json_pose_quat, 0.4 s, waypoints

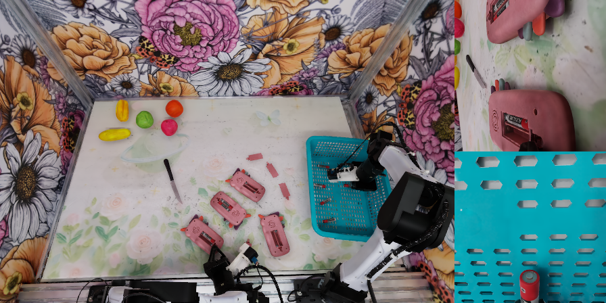R 327 -467 22, -4 -7 -100, 99 -15 -3, 9. L 124 34 32, 83 24 -50, -39 -37 -84, 0. Camera 31 6 843, 48 -2 -88, -3 -100 1
{"right": {"position": [0.327, -0.467, 0.022], "rotation": [0.011, 0.756, 0.653, -0.039], "gripper": 0.009}, "left": {"position": [0.124, 0.034, 0.032], "rotation": [0.359, -0.751, 0.429, -0.351], "gripper": 0.000}}

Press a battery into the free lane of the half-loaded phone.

{"right": {"position": [0.327, -0.458, 0.134], "rotation": [0.022, 0.762, 0.647, -0.032], "gripper": 0.000}, "left": {"position": [0.122, 0.038, 0.020], "rotation": [0.354, -0.764, 0.425, -0.332]}}
